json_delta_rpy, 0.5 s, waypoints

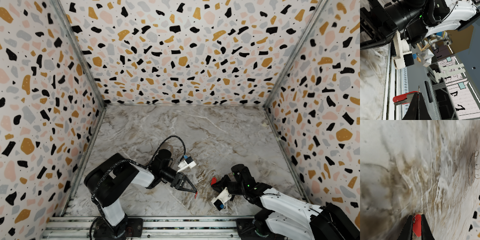R 169 -127 22, 28 63 -72, 52 53 67, 12. L 121 -13 132, -51 -86 -6, -40 17 90, 2. Camera -121 57 875, 64 -1 -76, 0 -100 2

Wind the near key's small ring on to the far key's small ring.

{"right": {"position": {"x": -1.5, "y": -0.7, "z": -2.1}, "rotation": {"roll": -0.4, "pitch": 0.8, "yaw": 0.1}}, "left": {"position": {"x": -0.2, "y": 0.1, "z": -0.2}, "rotation": {"roll": 0.0, "pitch": 0.1, "yaw": -0.1}, "grip": 0.00}}
